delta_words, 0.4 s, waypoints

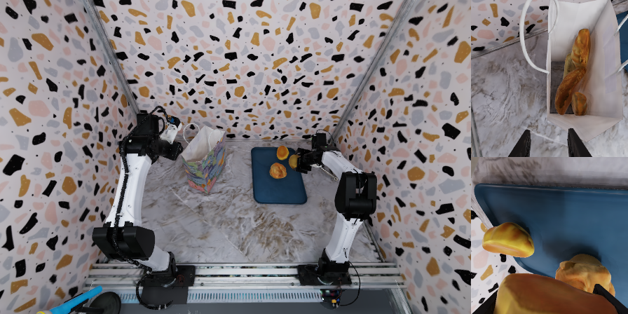R 330 796 632, -31 83 46, -15 44 -89, 75. L -221 578 522, 22 73 64, 93 4 -37, 34. Camera 896, 2 77 64, 100 -2 0

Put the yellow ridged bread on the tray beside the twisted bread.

R left 1 down 20 near 6 tipnear 10 cw 8 tipleft 9 close 6 L right 0 open 1
